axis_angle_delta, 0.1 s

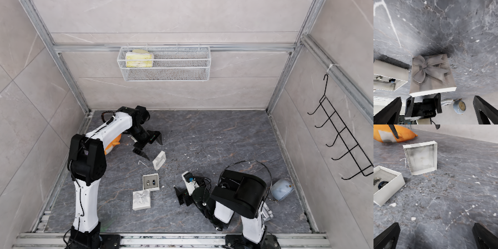R 241 -45 36, 76 53 -37, 58 -82 0, 94. L 376 102 102, -15 -43 -89, 82 -56 13, 94. Camera -129 -57 880, 65 0 -76, 0 -100 0

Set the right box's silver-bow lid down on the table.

right gripper: 9.5
left position: -0.6 0.1 -1.4; rotation: -0.01 0.98 0.19 7.7; gripper: 9.4
